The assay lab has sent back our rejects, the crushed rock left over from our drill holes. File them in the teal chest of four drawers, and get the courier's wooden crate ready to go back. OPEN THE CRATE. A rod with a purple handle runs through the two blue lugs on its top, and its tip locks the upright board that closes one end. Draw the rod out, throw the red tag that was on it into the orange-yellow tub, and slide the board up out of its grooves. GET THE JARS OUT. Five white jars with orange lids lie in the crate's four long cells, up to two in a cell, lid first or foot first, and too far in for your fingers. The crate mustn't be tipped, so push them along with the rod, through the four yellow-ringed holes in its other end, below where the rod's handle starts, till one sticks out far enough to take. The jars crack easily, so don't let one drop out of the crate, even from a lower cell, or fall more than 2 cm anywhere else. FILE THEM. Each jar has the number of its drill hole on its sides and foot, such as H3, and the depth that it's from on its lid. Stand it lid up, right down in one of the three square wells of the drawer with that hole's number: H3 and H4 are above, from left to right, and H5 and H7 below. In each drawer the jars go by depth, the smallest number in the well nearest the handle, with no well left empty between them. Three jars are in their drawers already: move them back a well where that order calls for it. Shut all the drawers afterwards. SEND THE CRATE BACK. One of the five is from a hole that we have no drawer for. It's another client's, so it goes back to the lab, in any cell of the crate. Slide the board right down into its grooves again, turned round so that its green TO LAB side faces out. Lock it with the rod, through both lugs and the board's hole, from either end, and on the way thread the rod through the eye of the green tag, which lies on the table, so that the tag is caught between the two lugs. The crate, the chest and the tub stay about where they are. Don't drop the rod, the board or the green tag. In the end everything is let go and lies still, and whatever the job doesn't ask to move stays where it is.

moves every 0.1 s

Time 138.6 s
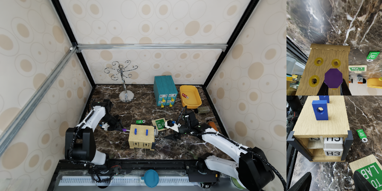C550 R537693328416554503507504600066 L467694334554583487506511599017

R492497505503501504500
R492497504503501503500
R493498504503501503500
R493495506504501503500
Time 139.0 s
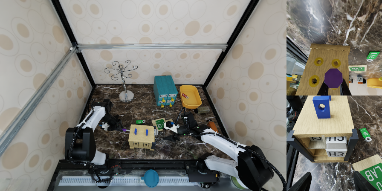C550 R536695326416554502507507600066 L467694334554583487506511599017

R495493508504502503500
R495492508505501503500
R496491508505501503500
R496491507505501503500
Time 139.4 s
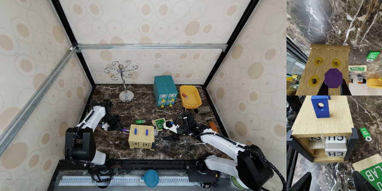C550 R536695327416554503507507599066 L467694334554583487506511599017

R496491507505501503500
R497492506504501503500
R498493505503500503500
R499495503
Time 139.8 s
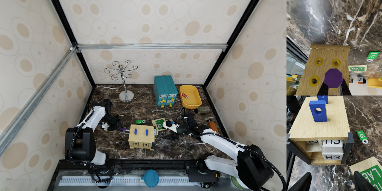C550 R535694328415553505508504600066 L467694334554583487506511599017

R499497501
R500498500
hold
hold
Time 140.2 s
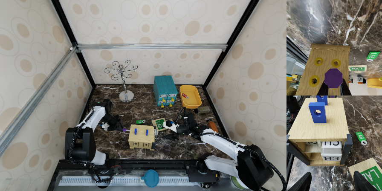C550 R535693329415552505508503600066 L467694334554583487506511599017

R500499498
R499499498
R500499498
hold
hold
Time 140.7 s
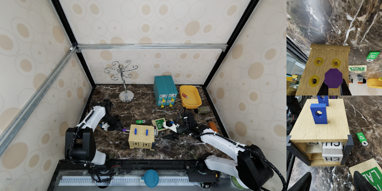C550 R534693328414551504507503600066 L467694334554583487506511599017

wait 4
R493505501
R487508502
R484511504
R485513505
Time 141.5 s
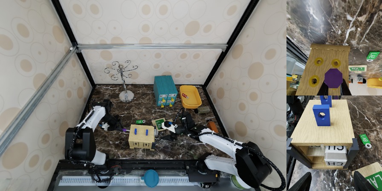C550 R531695327414551502505504600066 L467694334554583487506511599017

R488510508501504499500
R489508509502504499500
R491507509502504499500
R491508508501504499500
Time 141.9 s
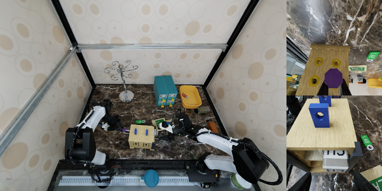C550 R528696328414551502505504600066 L467694334554583487506511599017

R492508507501503499500
R491509506501503499500
R494507506501503499500
R496506506501503499500
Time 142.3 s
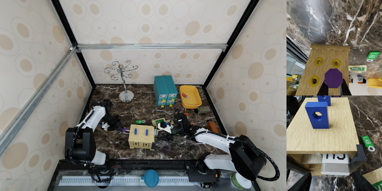C550 R526697328414551502505504600066 L467694334554583487506511599017

R498504506501503499500
R498505506501503498500
R499505505501503498495
R499505505501503498495
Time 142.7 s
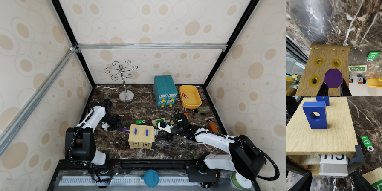C550 R526698329414551504506503600063 L467694334554583487506511599017

R499504504500502499490
R499503503500502499490
R499502502500501500490
R500500501500500500490
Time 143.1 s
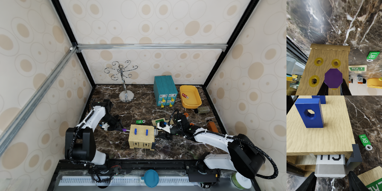C550 R526698330415552505508503600048 L467694334554583487506511599017

R500500500500500500490
R500500499500500500490
R500500499500500500490
R500500499500500500490
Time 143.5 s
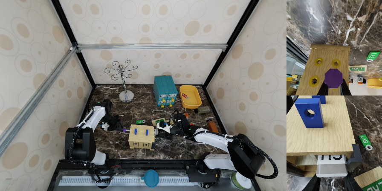C550 R526698329415552505508503600038 L467694334554583487506511599017

R501500500500500500490
R501500500500500500495
R501500500500500500495
R501500500500500500495
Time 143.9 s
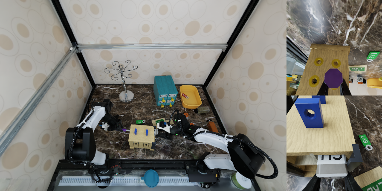C550 R526698329415552505508503600038 L467694334554583487506511599017

R501500500500500500505
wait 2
R513501492497497500500 L491500497498502500490
R526501484494494500500 L481499495497503500490
R528502480493493500500 L479499494497503500490
R530498486497496501500 L475498495498503501490
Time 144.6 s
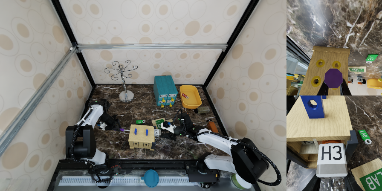C550 R532699328415552504508506600038 L463694334554583485507513599017

R530493493502498502500 L475497496499503502490
R522492496502498503500 L472498497499503502490
R510492494502496503500 L470499496499503502490
R514499493500499503500 L474500495499503501490
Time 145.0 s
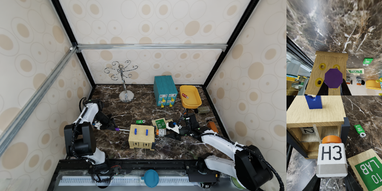C550 R540698329415553507511504599038 L454694335552584486507513599017

R526503495499503504500 L477499494498503500490
R536505497499506505500 L482499494498504500490
R537506498500507505500 L482499494498503499490
R535506497502508505500 L483499494498503499490
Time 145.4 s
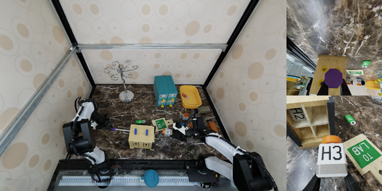C550 R553703331417552518524505597038 L448694335553584485508513599017

R535506496503508505500 L482499494498502499490
R534507498505509504500 L482499494498502499490
R533508501507510503500 L482499494498502499490
R529509501507509503500 L483499494498502500490
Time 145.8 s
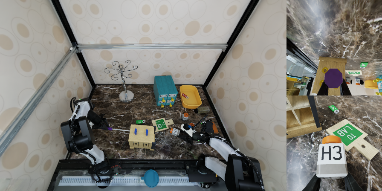C550 R565707333421552533539503592038 L442694336553583486508512599017

R520517498503507503500 L484498494498502500490
R512525496500504502500 L486498494498502499490
R505525495498502502500 L488499494497502499490
R502512500 L487499494497502499490
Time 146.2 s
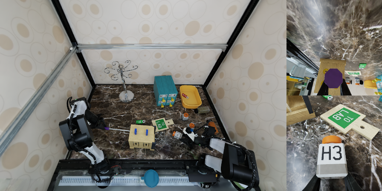C550 R571717330424554538548507587038 L437694336553583486508512599017

R502500506505500501500 L486499494497501499490
R501495506505499501500 L483499496
R500495503503499502500 L482499497498500499490
R499496501 L489499496
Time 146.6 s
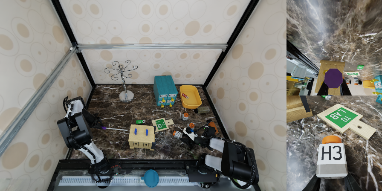C550 R572718331425553540549503587038 L431694337553583486507512599017

R498496500 L495499494
R498496500 L501499480497502499490
R498495501 L502499470496502499490
R498495501 L503499464495502499490
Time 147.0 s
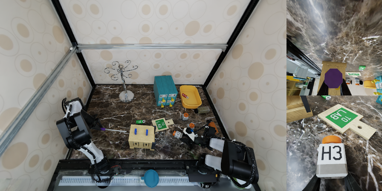C550 R572717331425552540548503587038 L431695334554583485508513599017

R498496501 L505496465497502499490
R499497501 L505495469
R500498501 L506496472498501499490
L505497475
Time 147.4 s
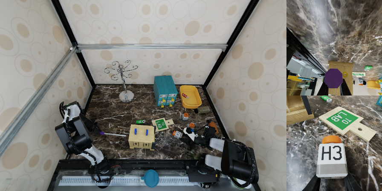C550 R571717331424551540548504588038 L431694327554583485509512599017

L505498480497500498490
L507498486498500498490
L509498491
L512498493500500499490
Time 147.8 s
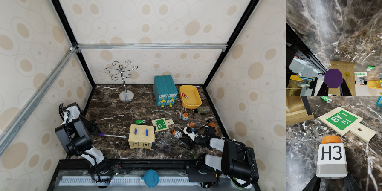C550 R571717332423551539548504588038 L431694325554583485508513599017

L513498496501499499490
L513499497
L510499499501498498490
L508500499501497498490
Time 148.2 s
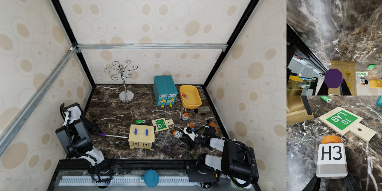C550 R571717331424551539548504588038 L433694325554583485509512599017

L506500498500497498490
L506500497
L505500497
L505500497
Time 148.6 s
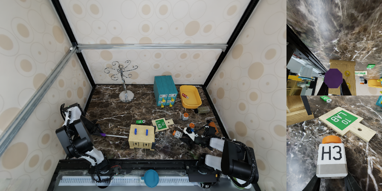C550 R571717331424551539548504588038 L434694325555582486508512599017

L504499497
L503499498
L502499499
hold
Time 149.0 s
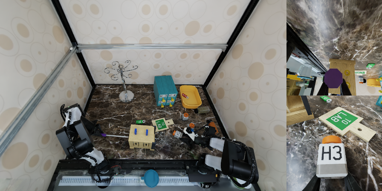C550 R571717331424551539548504588038 L435694324556582487507511599017

hold
hold
R501502503503500499500 L502500500
R502504507505500498500 L504500501501500499490
R501508504503500499500 L506500502
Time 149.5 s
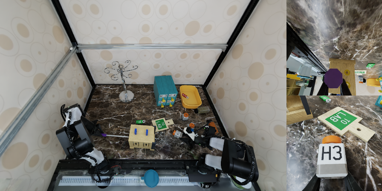C550 R572717332424551540548503588038 L435694324556582487507512599017

R500510499500500499500 L506500503
R498511495498500500500 L505500503
R498508494 L505501504502499500490
R498507494 L506501504
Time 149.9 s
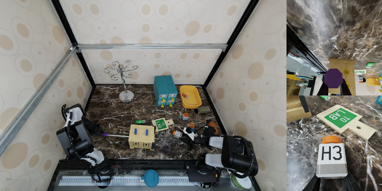C550 R572719333424551540548503588038 L436694325556582488507510599017

R498505495500500500529 L507501500
R498505495500500500529 L509501497499500499490
R498505494499500500517 L511501494497501499490
R498505493 L510501494496501498490
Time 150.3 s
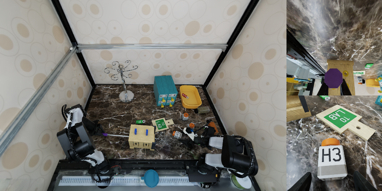C550 R572719333424551540548502588066 L436694325554584490506508599017

R498504494 L510500493496501497490
R499503497 L510500493496501497490
R500502499 L510499493496501497490
L510499493496501496490
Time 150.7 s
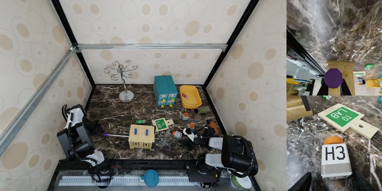C550 R571720332424551540548503588066 L437695325553584490506508599017

L510499493496501496490
L510499493496501496490
L510499493496501496490
L502500496497501497490
L495501498497502498490
L490502500497502499490
L486502502497503500490
L483502504498503501490
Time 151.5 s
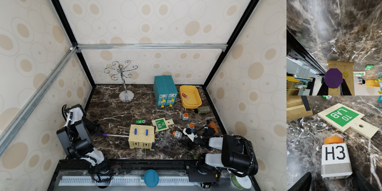C550 R571720332424551540548504588066 L435695326555583488506510599017

L481502504499503502490
L486502501498503501490
L490501499498503501490
L496496494498503500490
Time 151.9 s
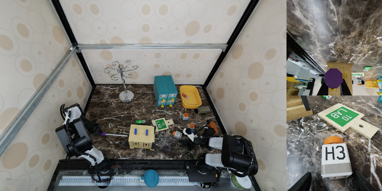C550 R571720332423551540548504588066 L433696327555583488506510599017

L501491489497503500490
L503491490498502499490
L505492491
L507495493
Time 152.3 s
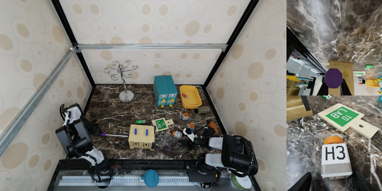C550 R571720332423551540548504588066 L433694325555583488506511599017

L507497494499502499490
L505498495
L503498497
L503498497
L503498497
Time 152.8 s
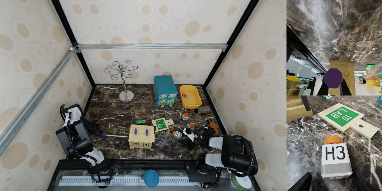C550 R571720332424551540548504588066 L434694325555583487507511599017

L502498497
L502499498
hold
hold
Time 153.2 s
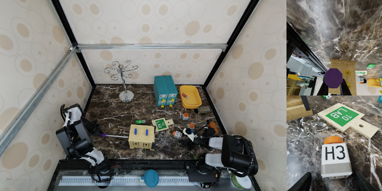C550 R572720332424551540548503588066 L435694324556582486507512599017

hold
hold
hold
L501500500
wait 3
L506500500
L508500500
L508500500
L504500501
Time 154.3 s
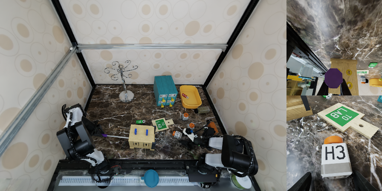C550 R572720332424551540548503588066 L436693324555583486509510599017

L504501500
L504502499
L504501499498498499490
L504500500498498499490
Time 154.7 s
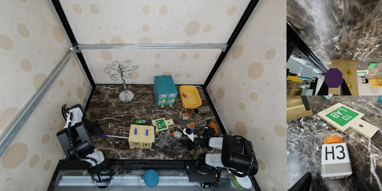C550 R572720332424551540548503588066 L436693324554583487509510599017

L504500501498498499490
L504501502498498499490
L503502502498498499490
L503503502498498499490
L503503501498498499490
L502503500498498499490
L502502500498498499490
L503501500498498499490
L503501500498498499490
L503501500498498499490
L503501500498498499490
L503501500498498499490
L500500500500500500490
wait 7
L496500499499500499490
L492500498
L492500498
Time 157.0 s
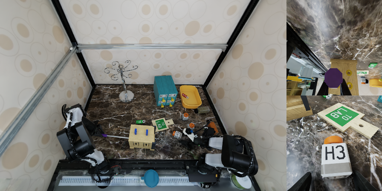C550 R572720332424551540548503588066 L436693323555583486509510599017

L490501499498500499490
L488502501499499499490
L488502502
L489500502
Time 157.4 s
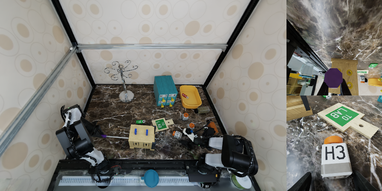C550 R572720332424551540548503588066 L435694323557581485508512599017

L491499503
L494499504
L497499505
L500499506
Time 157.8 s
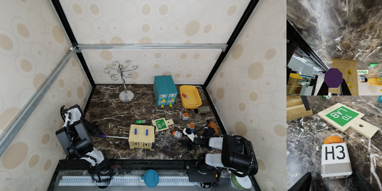C550 R572720332424551540548503588066 L435694323557581486508512599017

L499499506
L497499506
L495499505
L494499505501499503490
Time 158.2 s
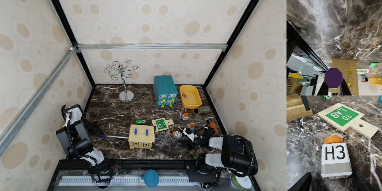C550 R572720332424551540548503588066 L436694323557581485509512599017

L494499504501499503490
L494500504501499503490
L494500504
L495500503
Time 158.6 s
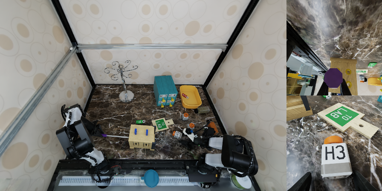C550 R572720332424551540548503588066 L436693324557581486508512599017

L496501502
L497501501
L497501500
L498501500
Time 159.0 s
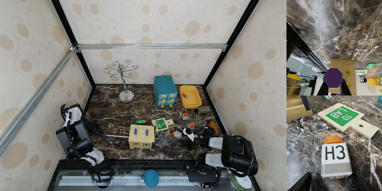C550 R572720332424551540548503588066 L435694324556582486508511599017

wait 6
L502500500
hold
hold
hold
L508500499
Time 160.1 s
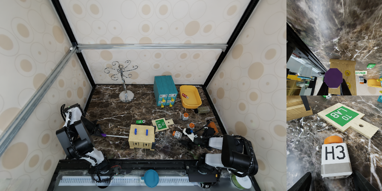C550 R572720332424551540548503588066 L435694324555582486508511599017

L509500499
L510500498
L509501498
L509501497
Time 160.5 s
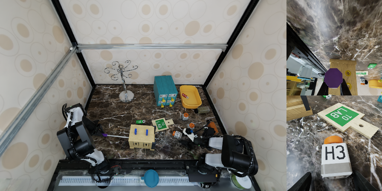C550 R572720332424551540548503588066 L437694324554583486508511599017

L509501496
L509500496
L509499497500499497490
L510498498499499497490
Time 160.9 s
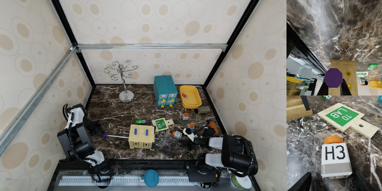C550 R572720332424551540548503588066 L438694324553584486508511599017

L511498499499499497490
L512498499499499497490
L512499500500499496490
L512500499499499496490
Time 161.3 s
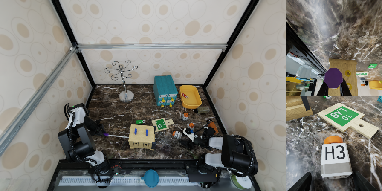C550 R572720332424551540548503588066 L439693325552584486509511599017

L512501499499499496490
L512502499499498496490
L511503498500498496490
L511502497500498497490
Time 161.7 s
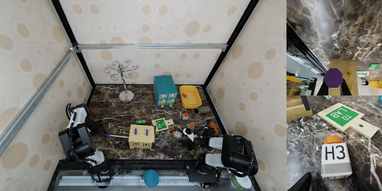C550 R572720332424551540548503588066 L441694324553583486508512599017

L511502496500499497490
L511500496500499497490
L510500496500499497490
L511499497500499497490
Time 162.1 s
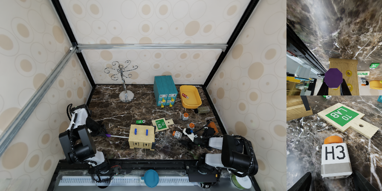C550 R572720332424551540548503588066 L442694324553584486508511599017

L510498498500499497490
L509499498499499497490
L508499498499499496490
L509499498499499496490
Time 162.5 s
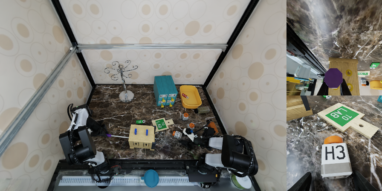C550 R572720332424551540548503588066 L443694324552584486508511599017

L510499498499499496490
L500500500500500500490
L500500500
hold
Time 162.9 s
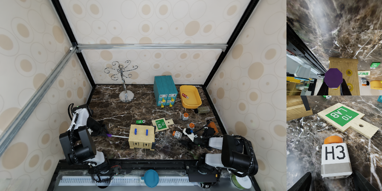C550 R572720332424551540548503588066 L444694324552584486509511599017

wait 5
R500491487491500501500 L509501501501499497490
R500483475483500502500 L518501502501497495490
R506480477482500494495 L522502500501497494490
R510484481482500486495 L524502499500497494490
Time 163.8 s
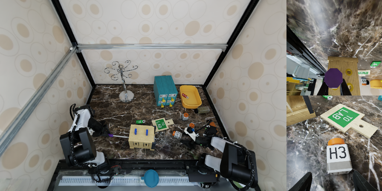C550 R573715329426556536549508587063 L447694324553584487509510599017

R512488485482500479500 L519500497499498496490
R513488490484500475500 L515499496498499498490
R513488495484501473500 L510499497498499498490
R514488499485503472500 L507500497498499498490
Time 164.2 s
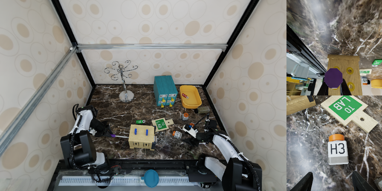C550 R576710328438573528547506588061 L450694324553584487509510599017

R513490501485505472500 L505501497498499497490
R512491503485506471500 L505501497498499497490
R510492504486506472500 L505501497498499497490
R508493505487507472500 L505501497498499497490
